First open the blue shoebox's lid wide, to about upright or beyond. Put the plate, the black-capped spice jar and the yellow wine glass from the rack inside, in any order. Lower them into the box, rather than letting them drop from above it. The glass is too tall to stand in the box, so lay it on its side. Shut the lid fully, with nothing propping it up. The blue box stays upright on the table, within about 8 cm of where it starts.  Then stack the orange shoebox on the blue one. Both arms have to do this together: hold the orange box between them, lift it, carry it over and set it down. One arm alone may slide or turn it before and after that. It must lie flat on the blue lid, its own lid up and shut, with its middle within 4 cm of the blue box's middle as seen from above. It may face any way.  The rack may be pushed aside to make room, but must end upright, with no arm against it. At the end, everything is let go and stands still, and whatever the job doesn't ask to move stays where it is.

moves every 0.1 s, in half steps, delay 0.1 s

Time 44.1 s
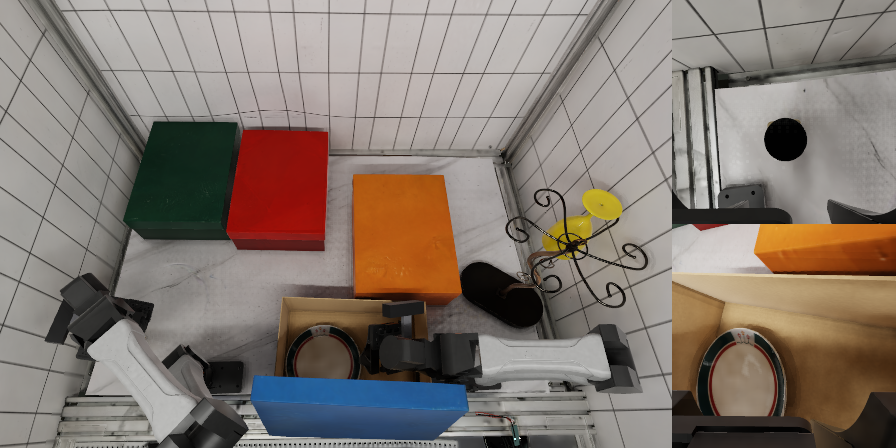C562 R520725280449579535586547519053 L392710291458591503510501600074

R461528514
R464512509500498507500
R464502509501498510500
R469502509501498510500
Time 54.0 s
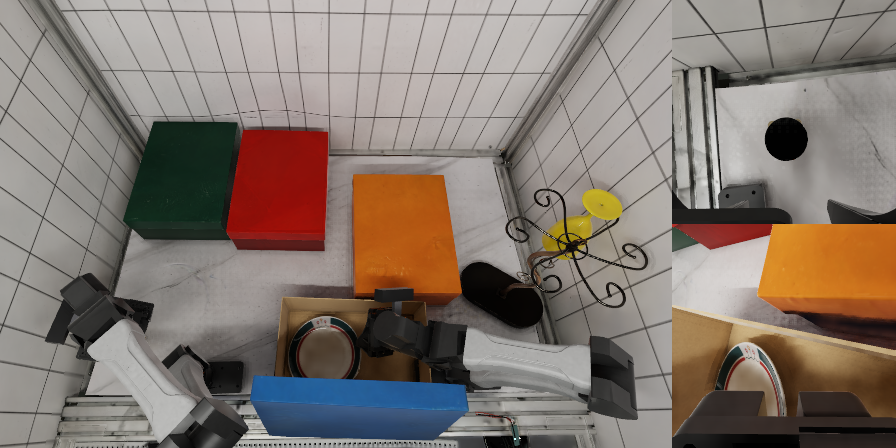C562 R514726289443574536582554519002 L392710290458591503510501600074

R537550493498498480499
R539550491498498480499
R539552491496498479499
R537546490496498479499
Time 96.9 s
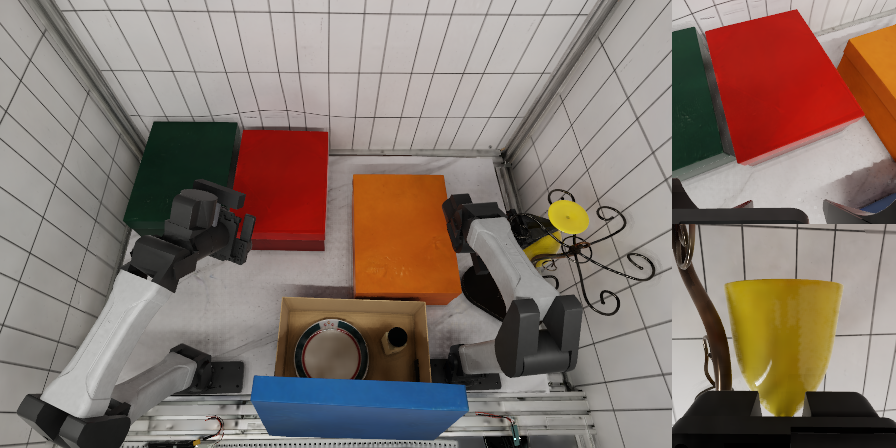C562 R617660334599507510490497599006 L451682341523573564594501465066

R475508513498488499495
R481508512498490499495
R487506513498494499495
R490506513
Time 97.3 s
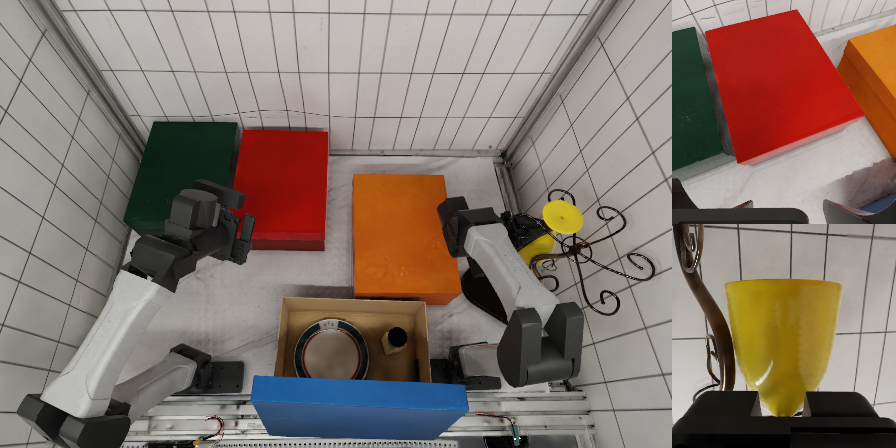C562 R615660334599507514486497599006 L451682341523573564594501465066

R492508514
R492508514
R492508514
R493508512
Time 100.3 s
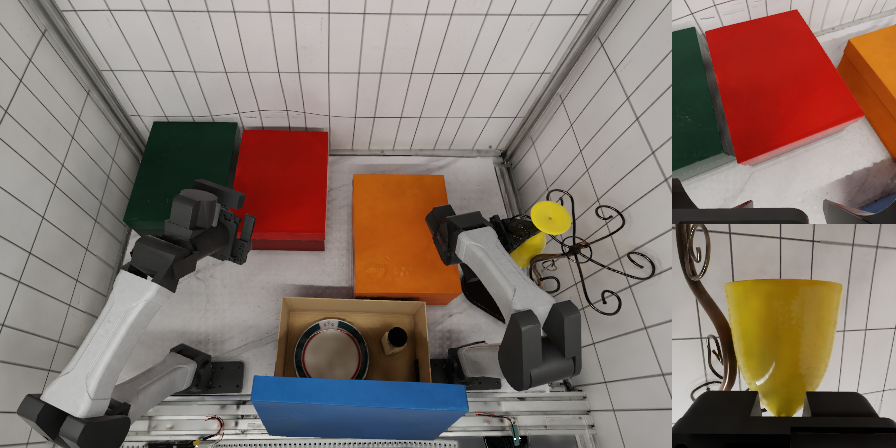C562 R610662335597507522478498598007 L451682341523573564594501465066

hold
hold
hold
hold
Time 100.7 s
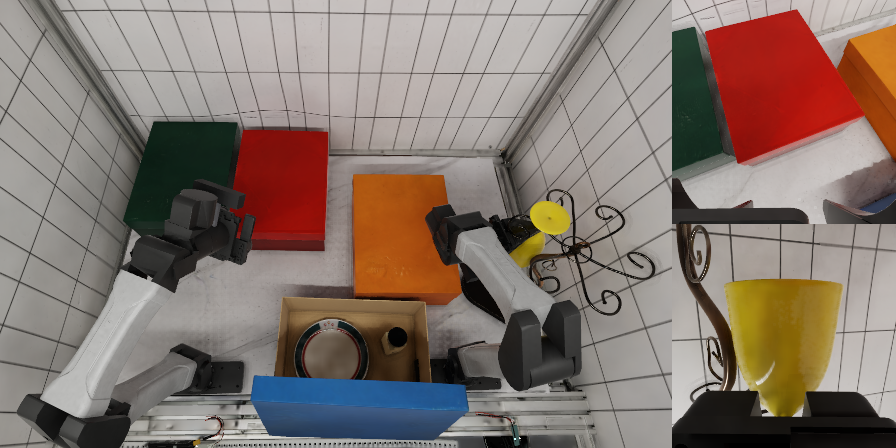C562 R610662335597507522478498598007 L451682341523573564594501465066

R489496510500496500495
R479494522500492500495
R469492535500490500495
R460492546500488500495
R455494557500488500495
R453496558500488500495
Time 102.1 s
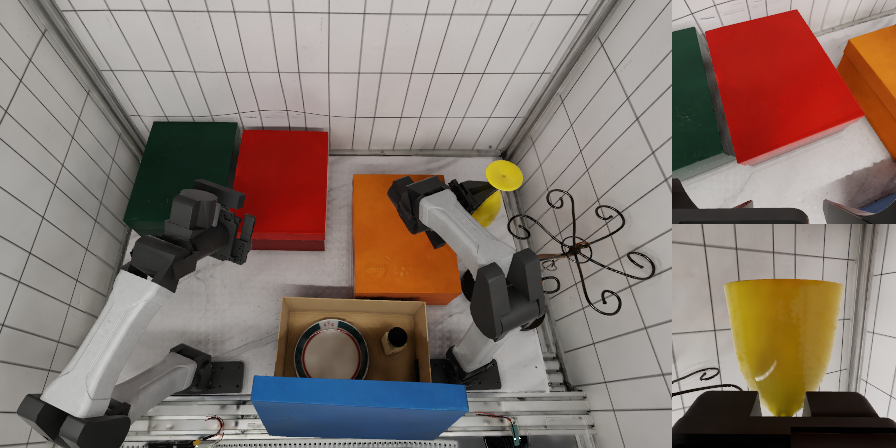C562 R587660360590513541460490591007 L451682341523573564594501465066

R436534477508488547495
R440536468510490553495
R444528458512494557495
R445520452514496561495
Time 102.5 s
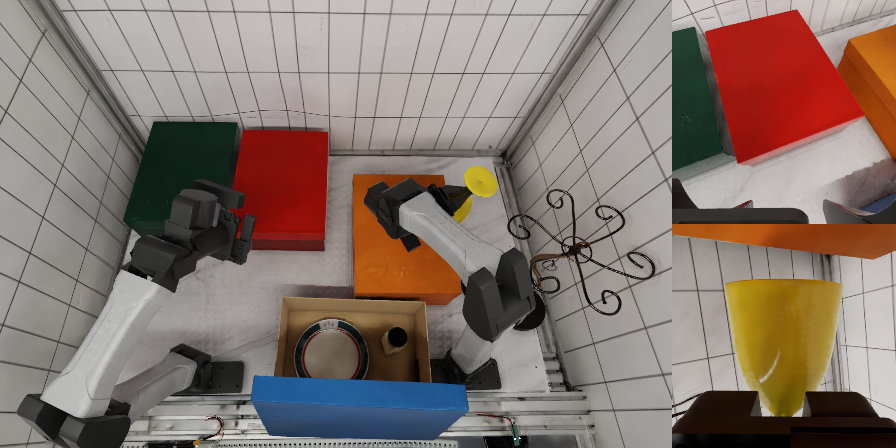C562 R578667357583530547456481588007 L451682341523573564594501465066

R446516450515496563495
R444518449512498564495
R443520448508498564495
R437522450506500562495
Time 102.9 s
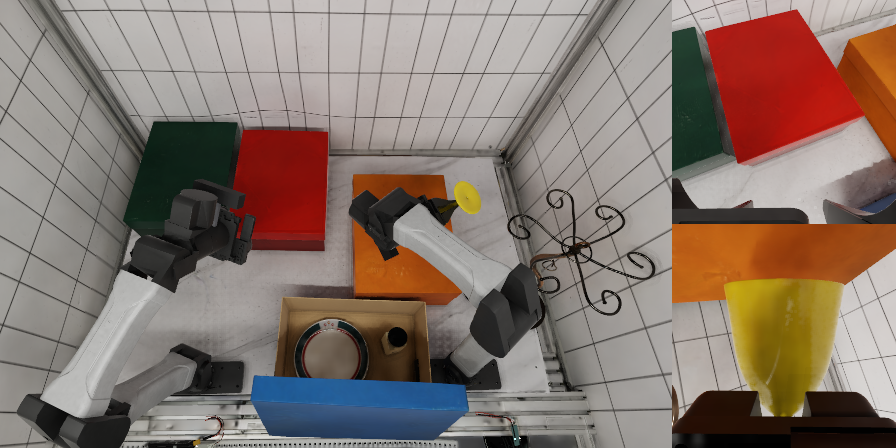C562 R569671350568550553460464585007 L451682341523573564594501465066

R434524447502500562495
R433526445500502561495
R434526443497504559495
R435526441495504558495
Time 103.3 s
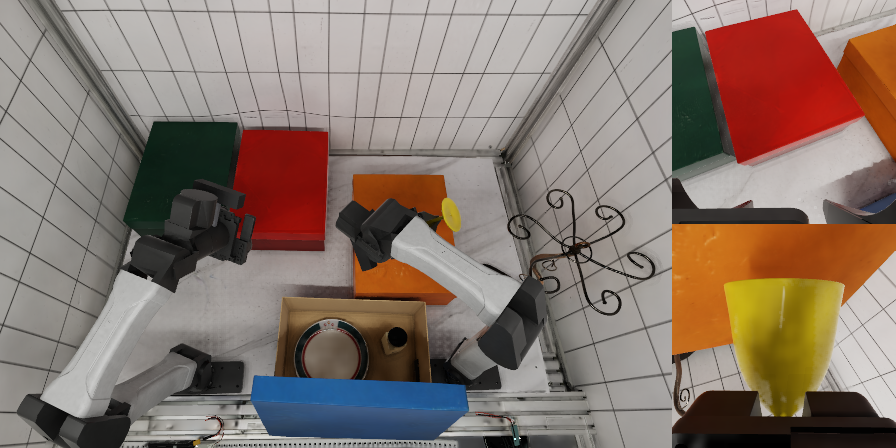C562 R558676342551567554469455584007 L451682341523573564594501465066

R435524439491506553495
R436524437489506552495
R434522436487508548495
R438522433483508546495
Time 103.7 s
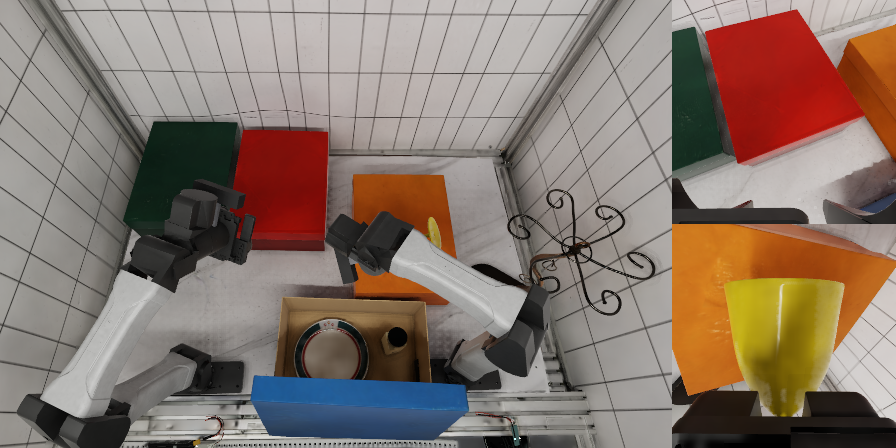C562 R548681333534580550479455587007 L451682341523573564594501465066

R440522430483510543495
R442520427479510541495
R444518423479510539495
R445514422477508537495
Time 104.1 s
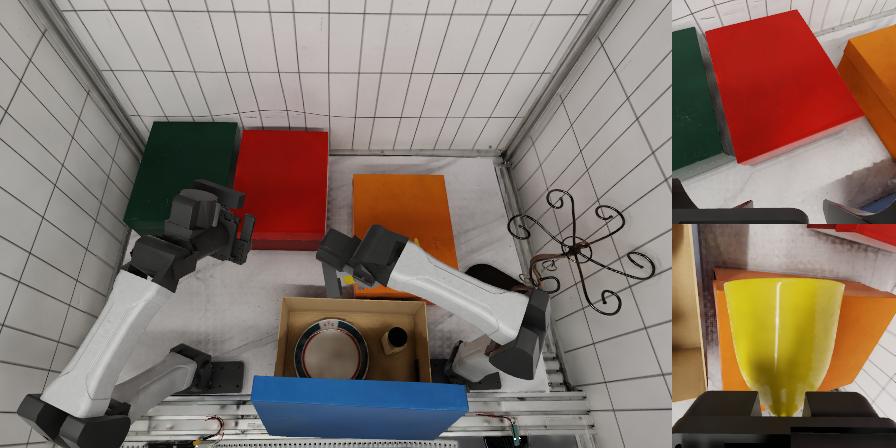C562 R538687321518590540489462592007 L451682341523573564594501465066

R449510419476508535495
R450508417476510535495
R451504416476510532495
R452502414474510531495
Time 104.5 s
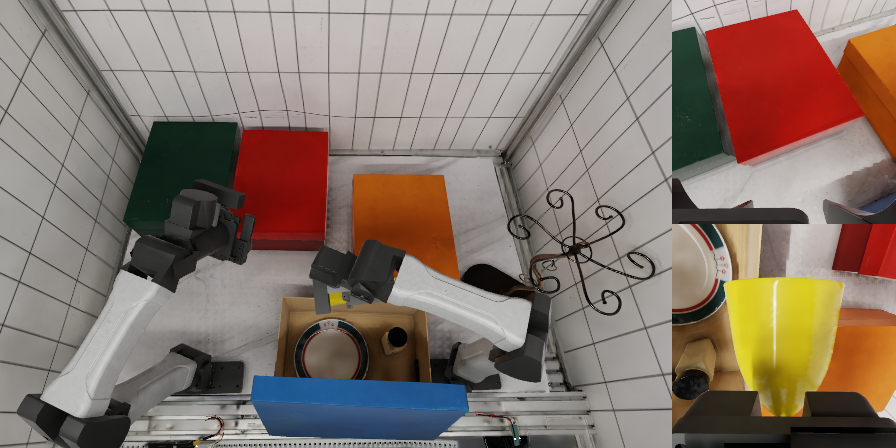C562 R532689311507595530493471595007 L451682341523573564594501465066

R455500413472510530495
R456498412472510530495
R456496412473510528495
R457496410472508527495
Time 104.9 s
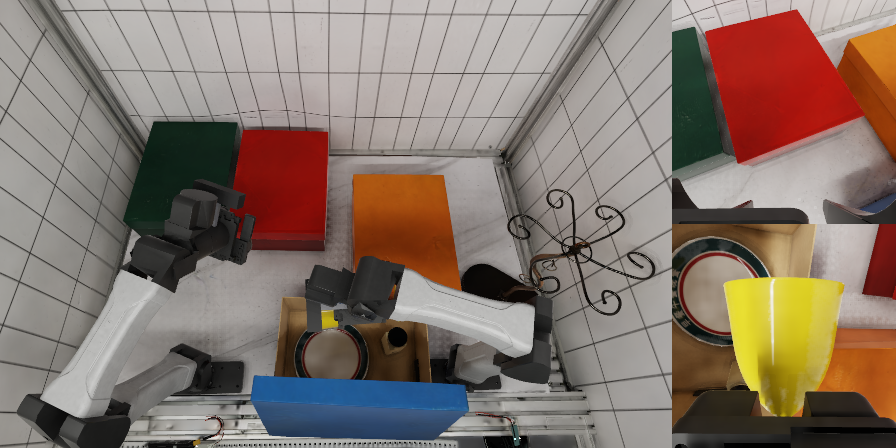C562 R527691298497599517497483599007 L451682341523573564594501465066

R458506411471508524495
R459512414470508522495
R472512438479508515495
R479526454484508511495
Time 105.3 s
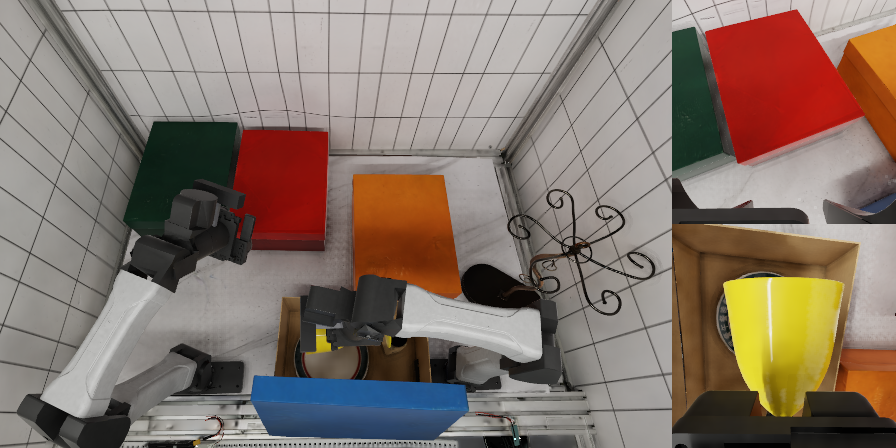C562 R522692285488599504498496600007 L451682341523573564594501465066

R482536468488508509495
R483540471490506508495
R482524480492506509495
R482518487496506510495
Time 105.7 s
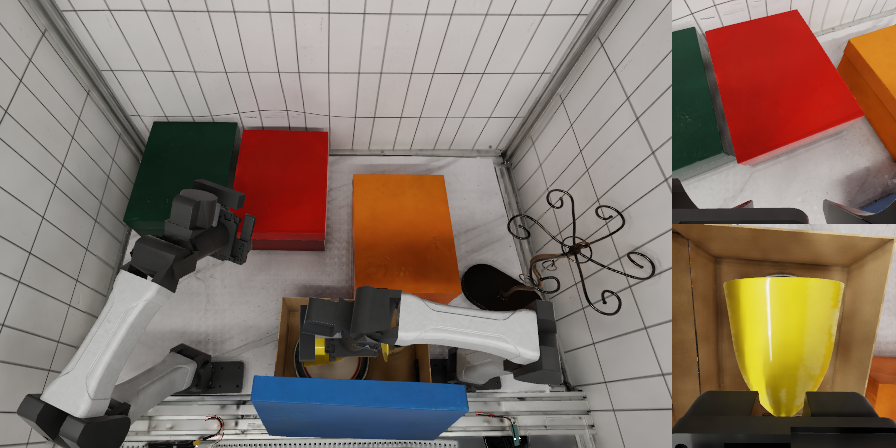C562 R521699281487599499500501600007 L451682341523573564594501465066

R484516495499504509495
R490518496499504506495
R492518498
R492516498
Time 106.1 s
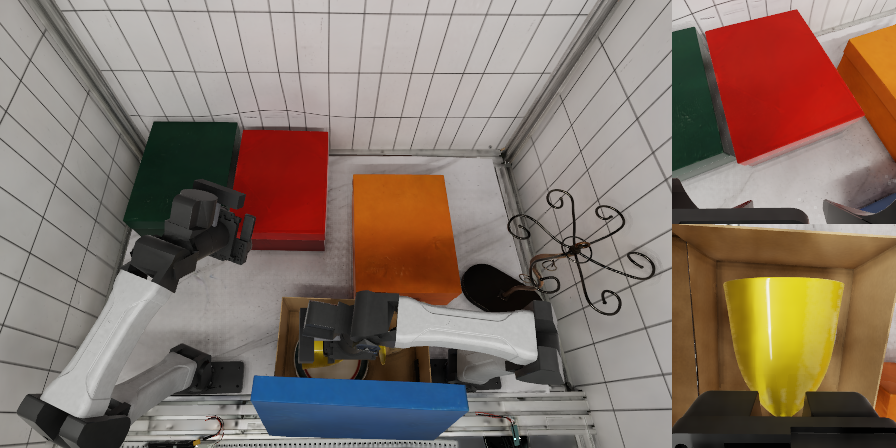C562 R520702281486599499501501600007 L451681341523573564594501465066

R492516498
R493514500
R493512500
R493506500
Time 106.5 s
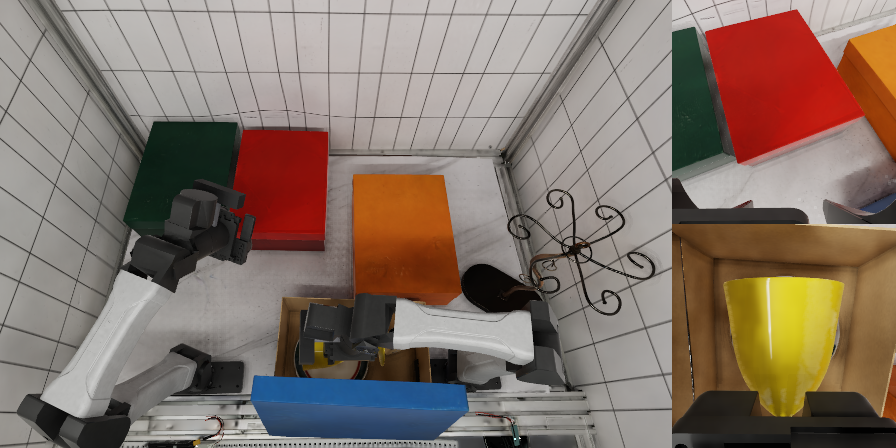C562 R520705281486599499501501600007 L451681341523573564594501465066

R492502498
R494498499
R495496497
R497496498
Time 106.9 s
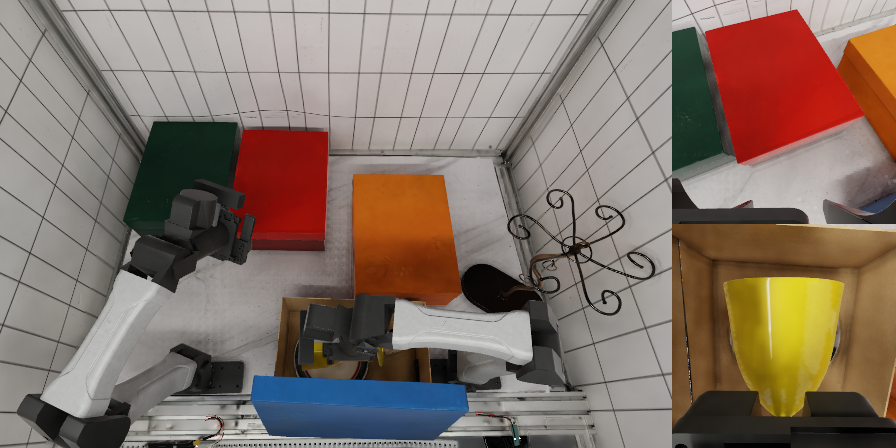C562 R520705281485599499501501600007 L451681341523573564594501465066

R497496498
hold
hold
hold
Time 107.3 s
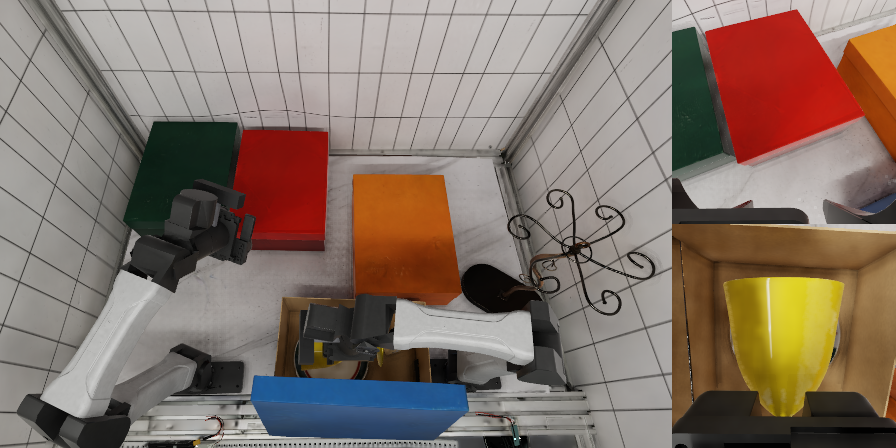C562 R520705281484599499501502600007 L451681341523573564594501465066

hold
R500522500
R500544500
R502564501503500499495
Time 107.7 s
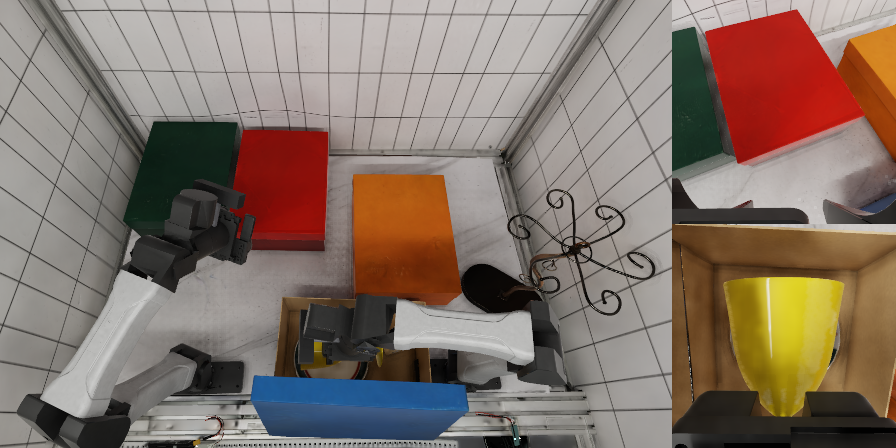C562 R520709281484599499502502600007 L451681341523573564594501465066

R499568502
R491548504
R485540505
R485538505
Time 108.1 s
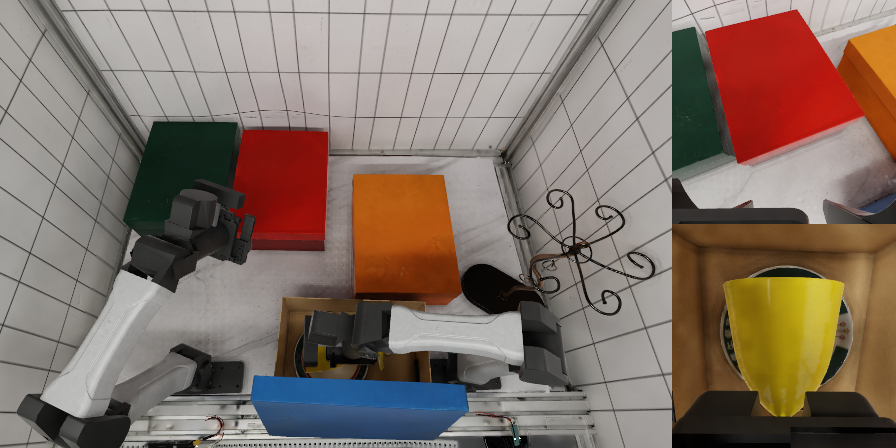C562 R521716281484599499502502600007 L451681341523573564594501465066

R491536504
R495536504
R495532504
R497532505
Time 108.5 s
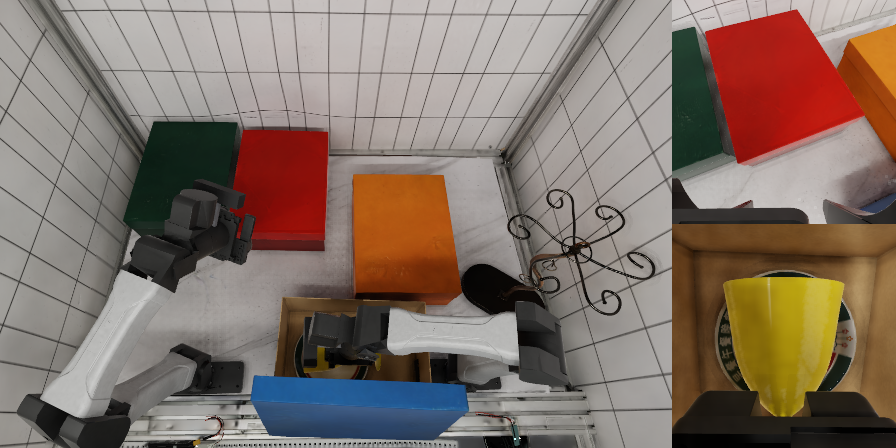C562 R520720281482598499503502600007 L451681341523573564594501465066

R500526504
R501526503
R501528503
R503532502501500494495
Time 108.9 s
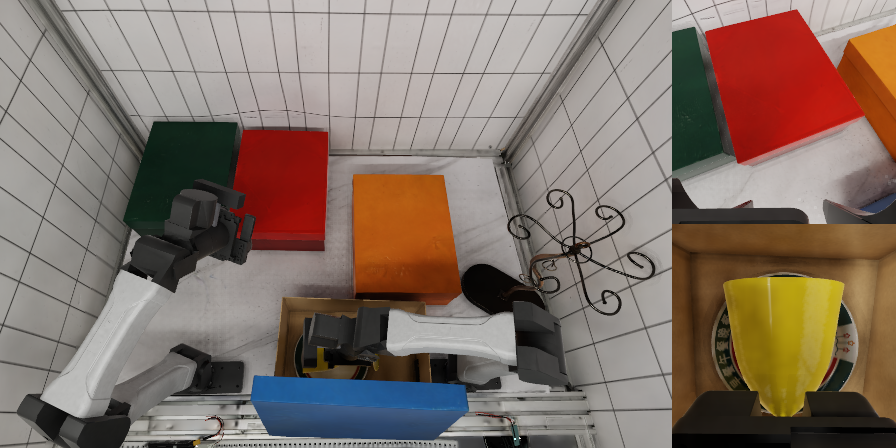C562 R519722281481598499503501600007 L451681341523573564594501465066

R505534503502500492495
R505526503501500494495
R502520504501500494495
R502516504501500494495
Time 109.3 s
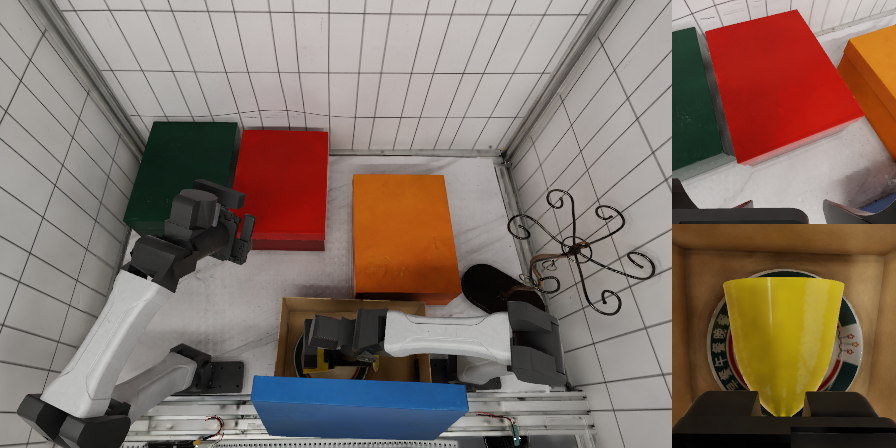C562 R519724281481598499503501600007 L451681341523573564594501465066

R503514502501500494495
R505514503501500494495
R505514503502500492495
R505512503501500494495
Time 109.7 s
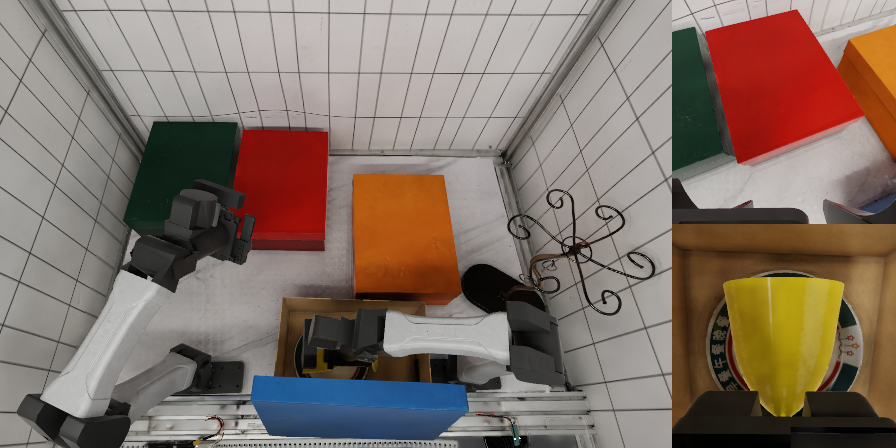C562 R519725281482598499503502600007 L451681341523573564594501465066

R506508501
R503502502
hold
hold
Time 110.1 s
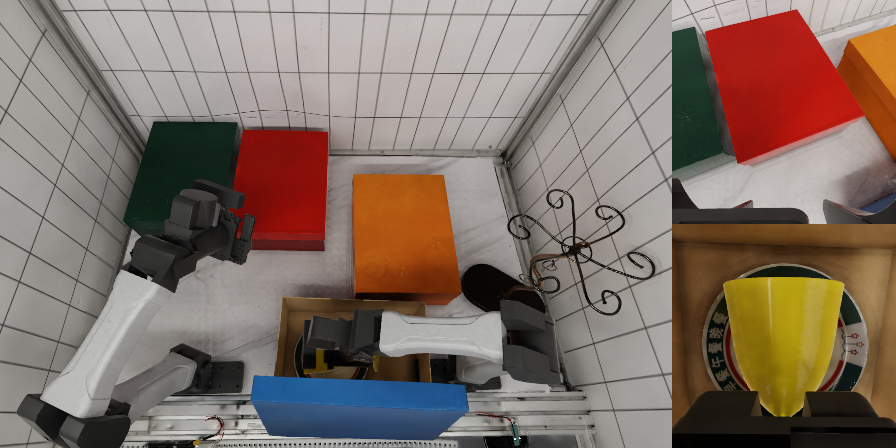C562 R520726281483599499503502600007 L451681341523573564594501465066

R501500503503500499529
R500500500502500501529
R500500500500500500525
hold
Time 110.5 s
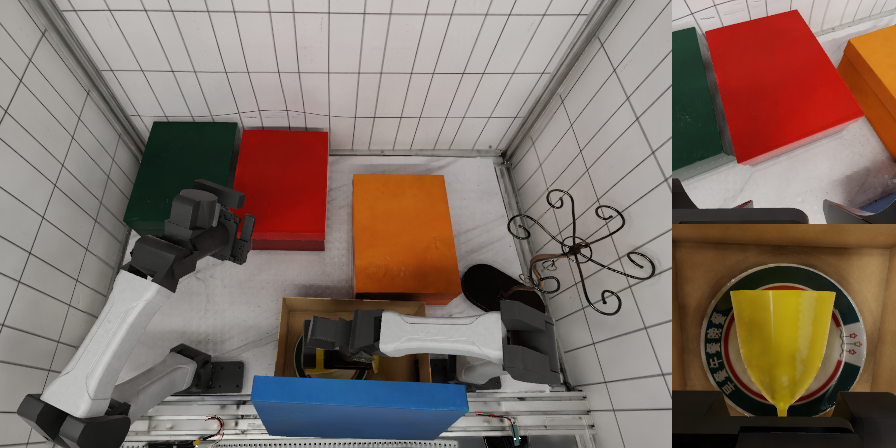C562 R520726281483599500503501600036 L451681341523573564594501465066

hold
hold
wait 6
R504480500 L516490482497510498508
R507460500 L534480464495520497508
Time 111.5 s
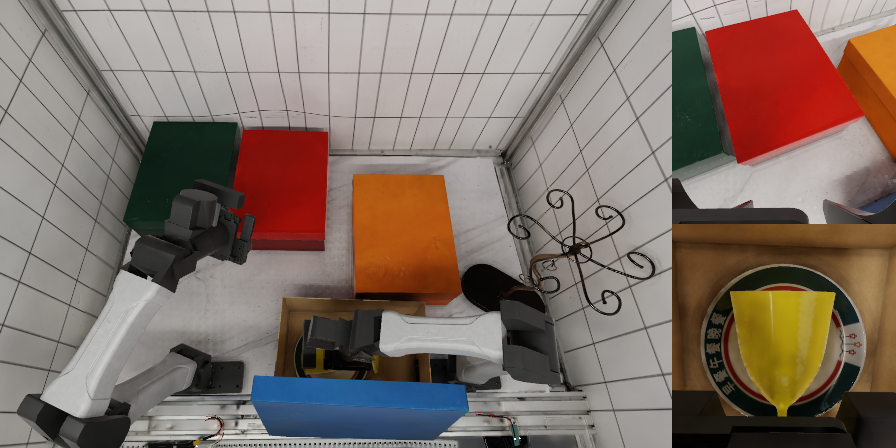C562 R520726281484599500503501600035 L451682341523573564594501465068

R510438499 L547468447490530496505
R507418500 L554460435490536494500
R510406504 L551462428487538494500
R520404505501504503500 L547470423484540495500
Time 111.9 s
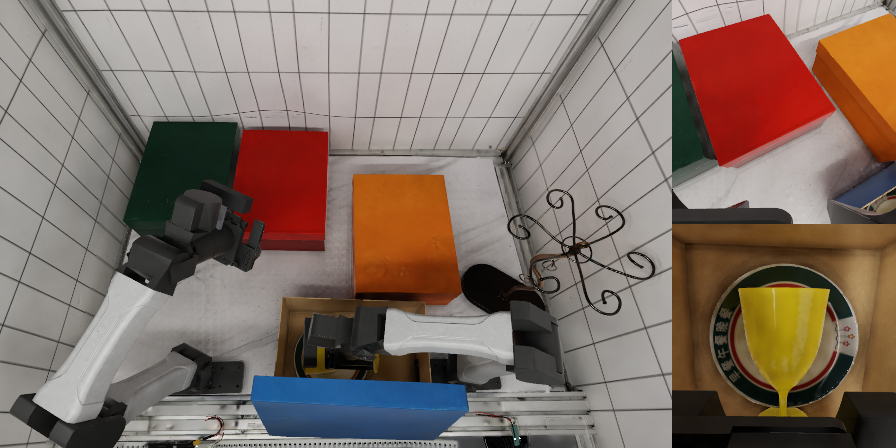C562 R520717281483599500503501600035 L459675334535574558587497451074

R536412518500518500500 L546472418483542497500
R549418528498530496500 L546472418482542498500
R556434539498544496500 L546472418482542498500
R556444542496550495500 L543472419482542498500
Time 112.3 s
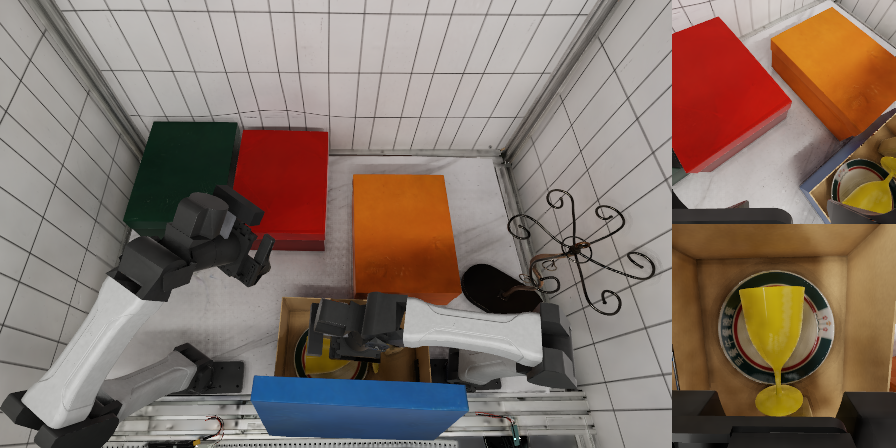C562 R524706285483598501515501599035 L468669324548575546575492435074

R555458541498552496500 L540472416482540498500
R552464541498554496500 L538472415483542497500
R548470541498554499500 L536470414482542496500
R545472542500554500500 L534470415482542496500
